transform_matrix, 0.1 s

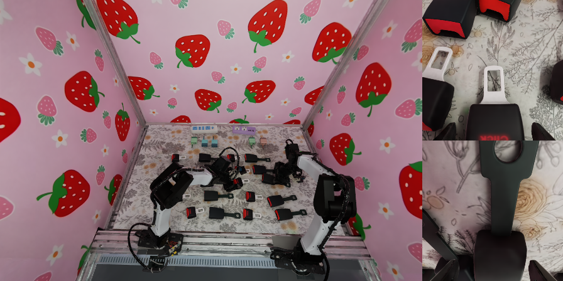R 366 -232 41, 6 29 -96, -99 12 -3, 65. L 323 -29 28, 22 -68 -70, -95 -30 0, 70. Camera -108 49 903, 62 9 -78, 13 -99 -1
right matrix: -0.108 -0.992 0.063 0.366 -0.950 0.122 0.287 -0.232 -0.292 -0.029 -0.956 0.041; gripper: 0.065
left matrix: 0.207 -0.954 0.216 0.323 -0.666 -0.299 -0.683 -0.029 0.717 -0.003 -0.697 0.028; gripper: 0.070

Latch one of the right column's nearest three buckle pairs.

right matrix: -0.128 -0.991 0.029 0.360 -0.948 0.130 0.289 -0.232 -0.290 0.010 -0.957 0.022
left matrix: 0.225 -0.949 0.223 0.323 -0.672 -0.317 -0.669 -0.031 0.705 0.001 -0.709 0.017; gripper: 0.071
